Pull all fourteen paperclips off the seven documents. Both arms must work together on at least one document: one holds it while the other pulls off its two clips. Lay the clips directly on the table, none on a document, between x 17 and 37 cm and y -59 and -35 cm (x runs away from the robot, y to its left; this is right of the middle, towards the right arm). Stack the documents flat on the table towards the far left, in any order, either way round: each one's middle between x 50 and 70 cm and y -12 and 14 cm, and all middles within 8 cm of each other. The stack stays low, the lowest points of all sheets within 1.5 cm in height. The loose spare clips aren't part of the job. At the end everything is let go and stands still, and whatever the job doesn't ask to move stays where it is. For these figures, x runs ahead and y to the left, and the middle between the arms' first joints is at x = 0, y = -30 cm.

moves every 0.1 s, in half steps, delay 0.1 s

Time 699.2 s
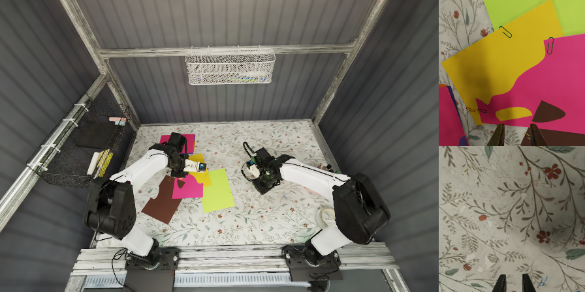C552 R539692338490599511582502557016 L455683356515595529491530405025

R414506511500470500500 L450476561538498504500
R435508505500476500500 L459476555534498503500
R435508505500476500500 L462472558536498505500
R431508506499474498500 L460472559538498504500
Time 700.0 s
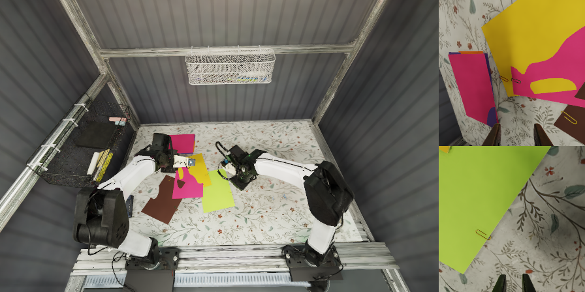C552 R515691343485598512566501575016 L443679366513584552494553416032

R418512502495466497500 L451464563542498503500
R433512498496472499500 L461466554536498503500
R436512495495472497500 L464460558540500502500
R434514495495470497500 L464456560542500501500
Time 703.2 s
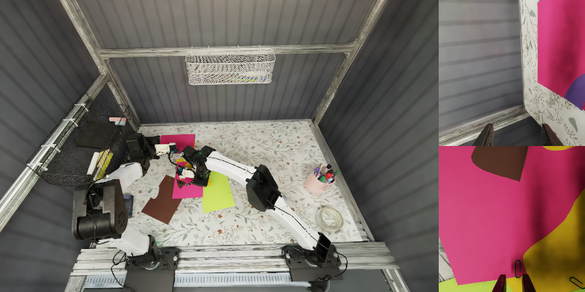C552 R469700348481598501515501599016 L420666390508543590497590457044

hold
R501500504
R501500504
R501500504
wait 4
R500504506500504500500
R501510510500506500500
R500510508
R498504507
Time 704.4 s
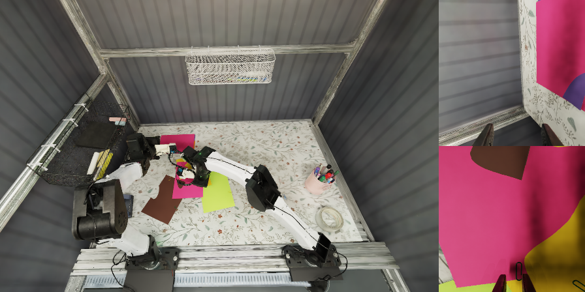C552 R469701348482598501514502599016 L420666389508543590497590457044

R498502507
R500502506
R500504506
R501508504
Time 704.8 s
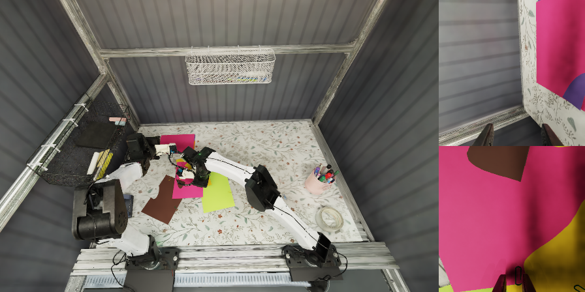C552 R469702348482598501515502599016 L420666389508543590497590457044

R501506504
R501506504
R500506506
R500508506
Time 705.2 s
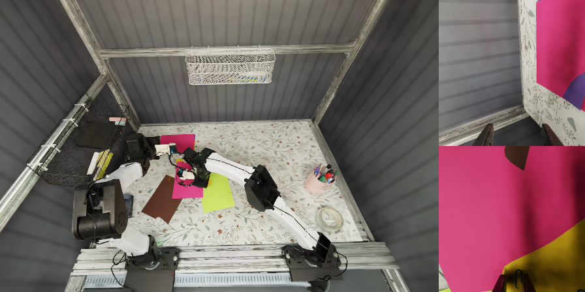C552 R469703348482598501515502599016 L420666389508543590497590457044

R500512506
R500516506
R500518506
R500522506
R500522506
R500524506
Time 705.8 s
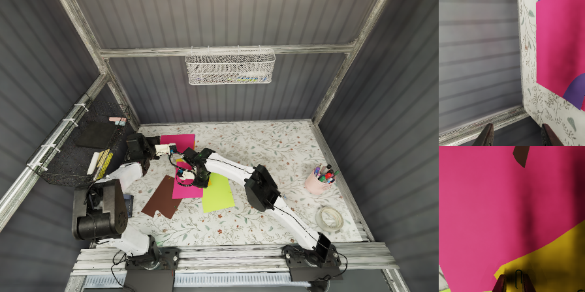C552 R469704348482598501515502599016 L420666389508543590497590457044

R500524506
R501524504
R500524506
R500524506
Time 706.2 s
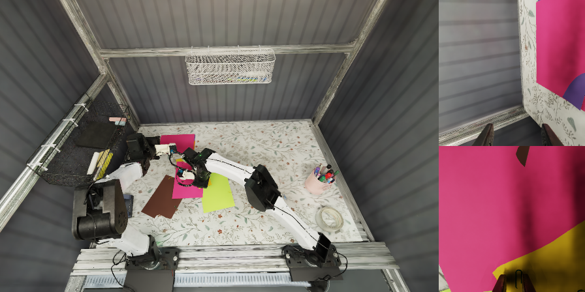C552 R469704348481598501515502599016 L420666389508543590497590457044

R500524506
R500524506
R500524506
R499524504
R500524506
R500524506
R500524506
R500524506
R500524506
R500524508
R501524510498504501500
R500524508498504501495
R500524508498504501495
R500524508498504499494
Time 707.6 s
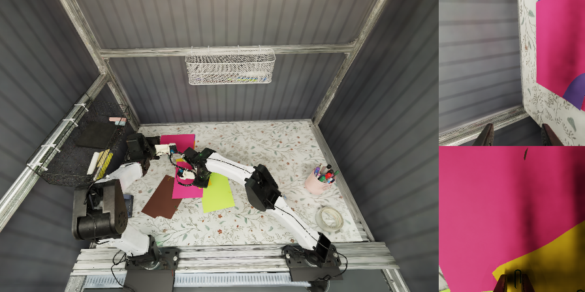C552 R469704348481598501515502599013 L420666389508544590497590457044

R502524506499504498495
R501524504
R502524501
R502524501
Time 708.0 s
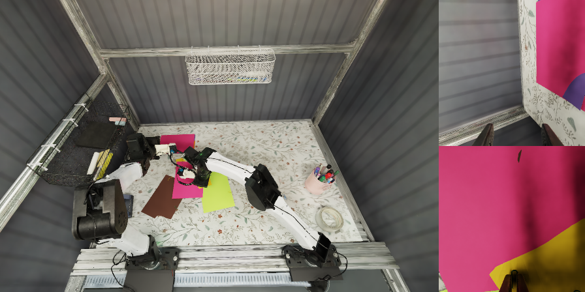C552 R469703349480598501516502599007 L420666389508544590497590457044

R502522501
R502522501501502498495
R502522501503500497495
R502520501503500497495
R502522501501500498506
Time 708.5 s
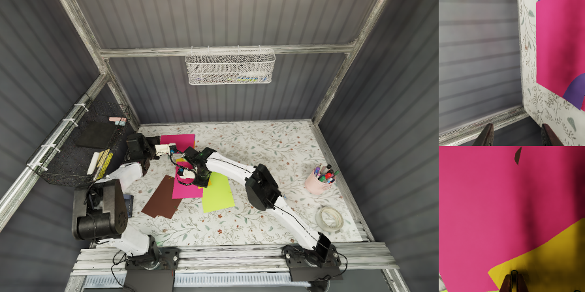C552 R469704349480598501516502599006 L420666389508544590497590457044

R503520503
R503520503
R502520501
R502520501
R502522501
R502520501
R502522501
R502520501
R502520501
R502520501
R502520501
R502506501
R502492501
R508462500
R514434496
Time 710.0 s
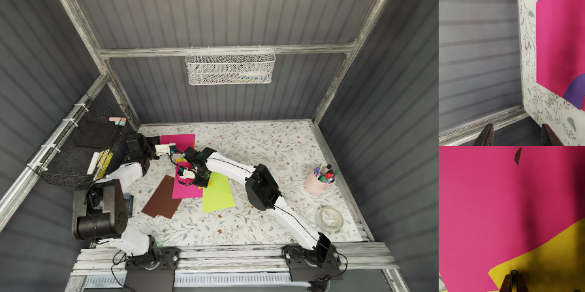C552 R469703349480598501516502599006 L420666389508544590497590457044

R514432496
R529412492503502497500 L520502488503510497500
R544398488 L539506477505520495500
R545398490 L541504476507522494500
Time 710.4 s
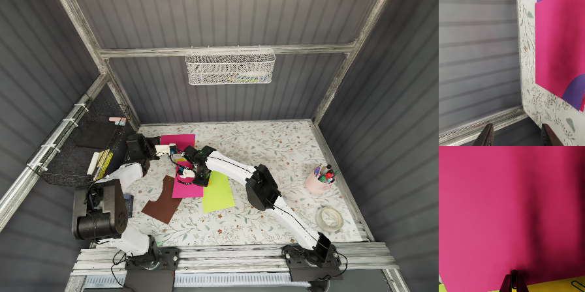C552 R470702348482598499516504599006 L421668388509544589497590456044

R559388488507502504500 L554488471513530494505
R569390487511502509500 L568472467521536492505
R565404486510502508500 L562466470521534494500
R559408494514500513500 L565464472521534494500
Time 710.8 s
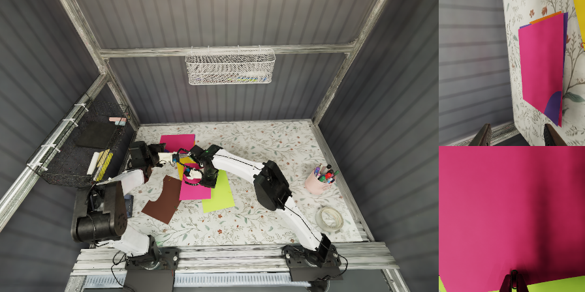C552 R481697344487599496519506598006 L428674382522545587496589455048

R553416498516498514500 L564462476523534494500
R573422486513498511500 L568468469521536492500
R550422494513498511500 L554468477519528495500
R548420495514498513500 L554468477519530495500
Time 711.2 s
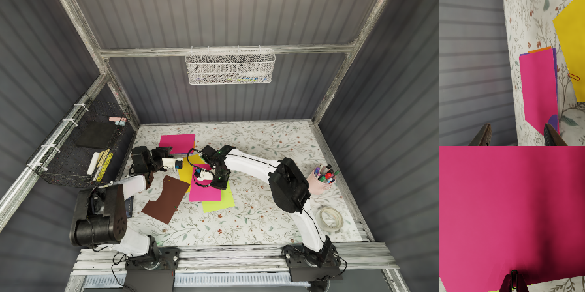C552 R493694340487599496520506598006 L436674377537540584494591460048

R554424491514496513500 L555468474519530495500
R576430481511496509500 L561474467519534493500
R559430488511496509500 L551474474517528495500
R557430489511496511500 L553472473519528495500
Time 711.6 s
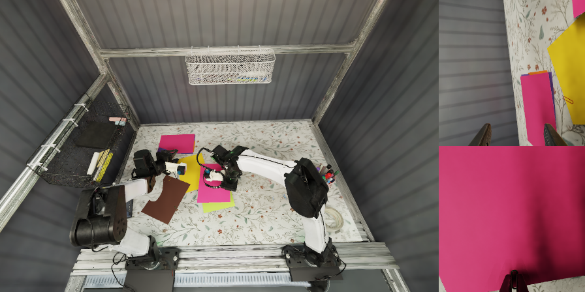C552 R504690338486599498521505598006 L443675373549535580493593464048

R560434484511496511500 L555472473519530493500
R576436475509496510500 L563478464519534493500
R559436482509496510500 L550480472517528493500
R557438482509496510500 L550484472515528494506
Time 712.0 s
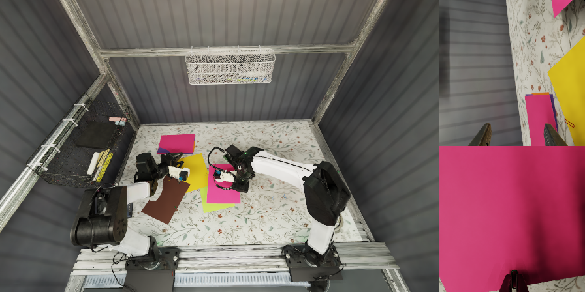C552 R514687335485599499522504597006 L451674369561529574492595469048

R563444474508496508500 L554490471515530494506
R578446468506496507500 L561496465512534492500
R563446474506496507500 L550498470511528493500
R558446476506494507500 L554496464512532492500
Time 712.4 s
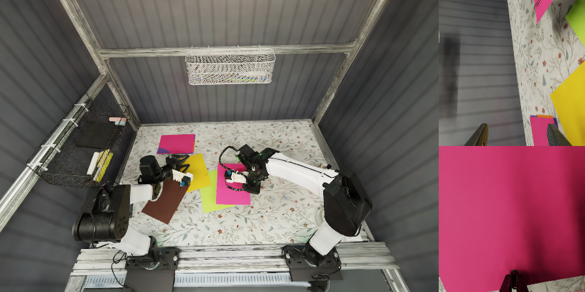C552 R525684333484599501523503597006 L458674364571523566492596474054

R560452469504494507500 L565496457516536491500
R556458468504494505500 L562496460514534492500
R539458475504494505500 L565498457514536490500
R516462481504492505500 L568494454515540488500
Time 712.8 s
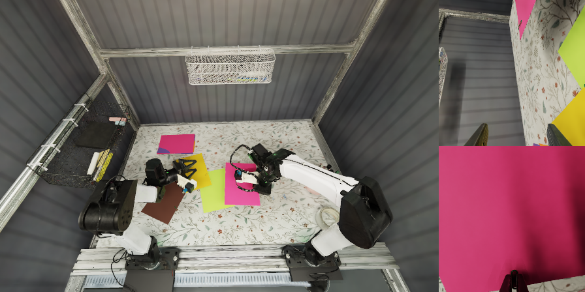C552 R534682331483599502524502597006 L467676358582518555492598480054

R506468484503494503500 L559494459514534490500
R503468482503494503500 L563496456511536489500
R503468482503496503500 L566492453513538488500
R504468484503496503500 L557494459511534489500
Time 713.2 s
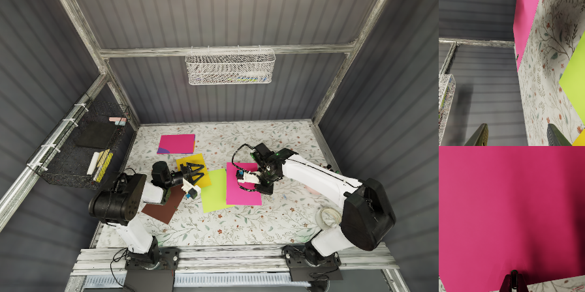C552 R535681331483599502523502597006 L477678352591512540494599486054

R503472487504496505500 L564496460511536489505
R500480492 L567492463515540488505
R498490494 L555490474513532488500
L560490475513534488500
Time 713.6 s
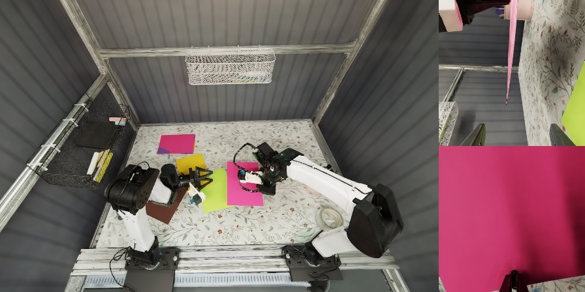C552 R535678329481598503522501598006 L487680346597506522496599490058

L564490476515536488500
L550490484511530489500
L553492488506520492500
L546488494503510495500
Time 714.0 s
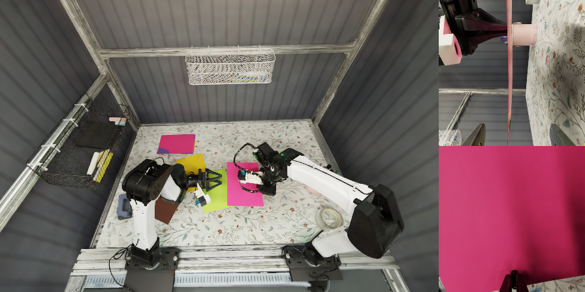C552 R535677329481598503521501598006 L496681342600500505500600496058

L548488499503504497500
L538494504
L530500510
L525502514496494501500
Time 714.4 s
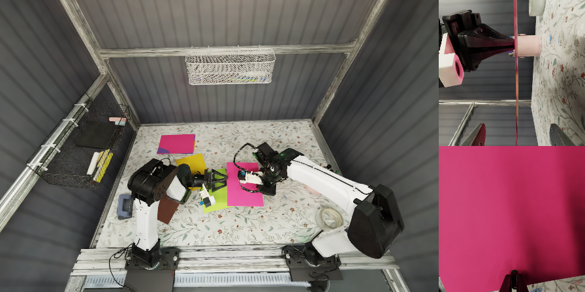C552 R535677329481598503521501598006 L503679340600498499502600499058

L525504516496494501500
L525504514496496501500
L523506515494494502500
L520508513494494502500
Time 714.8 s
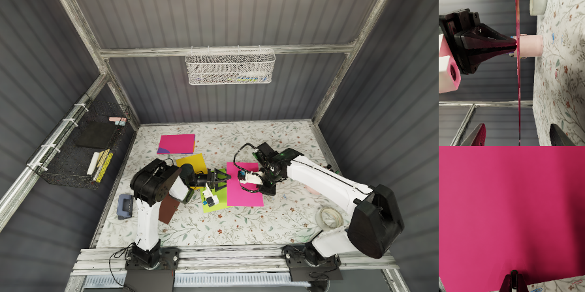C552 R535677329481598503521501598006 L506679340600498499502600500058

L522506513494494502500
L518506512494496502500
L512506513494496502500
L506506513494494502500
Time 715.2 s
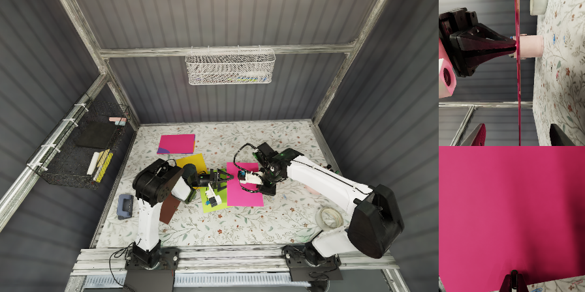C552 R535678329481598503521501598006 L509679340600498499502600500058

L503506512494494502500
L503506512494496502500
L505506509494496502500
L505506509
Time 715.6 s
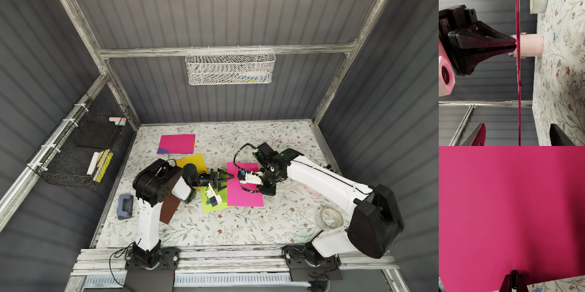C552 R535678329481598503521501598006 L509679341600498500502600499058

L504504505
hold
hold
hold
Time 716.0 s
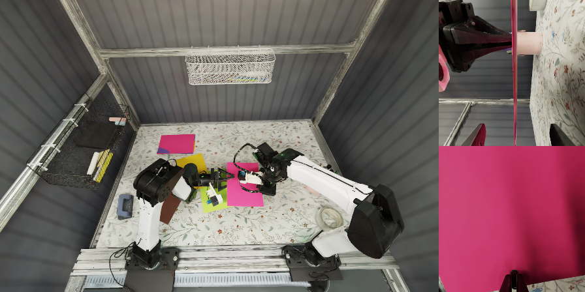C552 R535678329481598503521501598006 L509680342600499502501600497058

hold
L500498500502500499460
L500498500502500499460
L500498500502500499460
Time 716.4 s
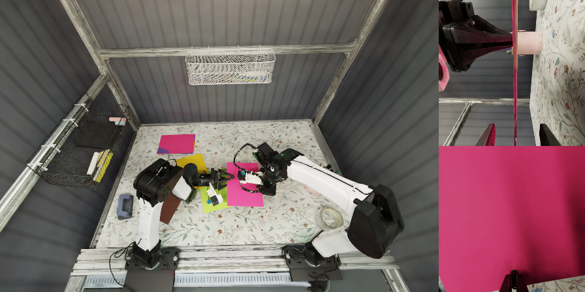C552 R535678329481598503521501598006 L509680342600499502501600497030

L500498500502500499481
L500498500502500499495
hold
hold
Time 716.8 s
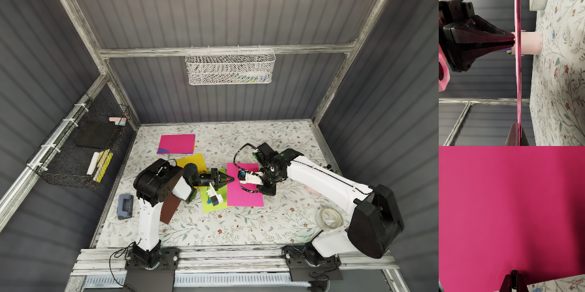C552 R535678329481598503521501598006 L509680342600499502501600497000

hold
R501510502500500500509
R501520502
R501526502
R501526502
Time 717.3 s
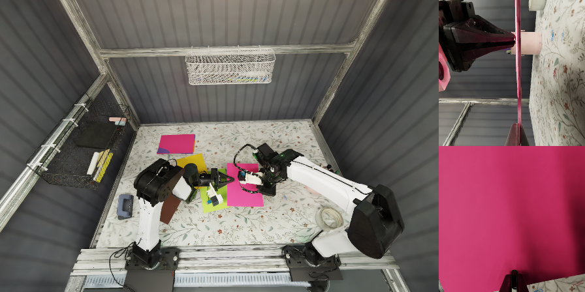C552 R535679329481598503521501598007 L509680342600499502501600497001

R508520500499500496506 L500492500
R516516498498500492500 L500488500
R528514496497500488500 L500486500
R538514494496500486500 L500488500
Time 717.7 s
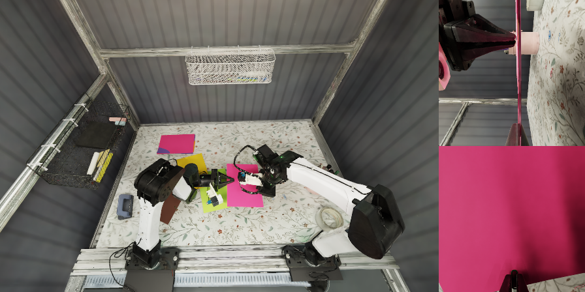C552 R535680329480598504521501598006 L509681342600500502500600496000

R547514491496500486500 L500488500
R559516488494500487500 L500490500
R574518482492500488500 L498492501
R588520480494502485500 L496494499
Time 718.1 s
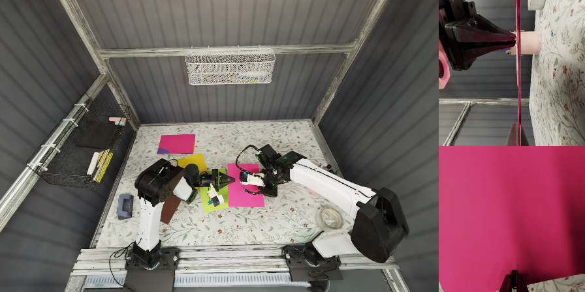C552 R537679329477597505520500598006 L510680342600499502501600498000

R603534476493516481500 L494496500
R619548472489530476500 L492498500
R628564469487542475500 L491500498
R611568467486546481500 L496498499
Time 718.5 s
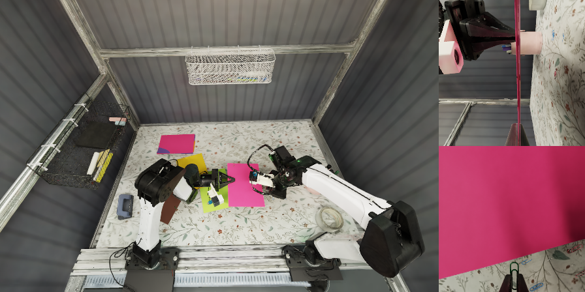C552 R547681327476597508529499596006 L510680342600498502502600498000

R585554479494550493500 L503504495
R567540496504552499500 L505508496
R550532507506554498500 L503510497
R538528508504554499500 L502510499
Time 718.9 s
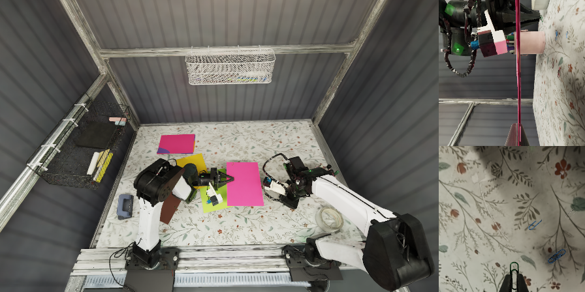C552 R561691322482598507551503586006 L509679342600497502503600499000

R530524510503556497500 L502508499
R527524509503560497500 L500506500
R527522509501562496500 L500504500
R527524509501562496500
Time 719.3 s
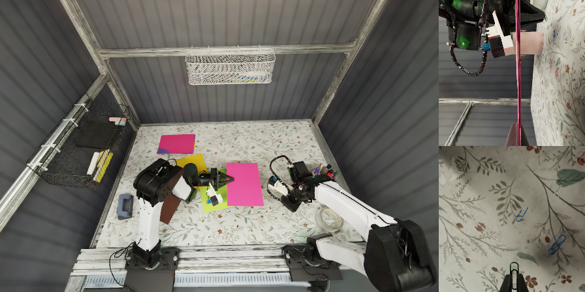C552 R564695322484598512571503570006 L509679342600498502502600498000

R529522509501564496500
R531524508503564495500
R529520509503560495500
R527518509503556497500
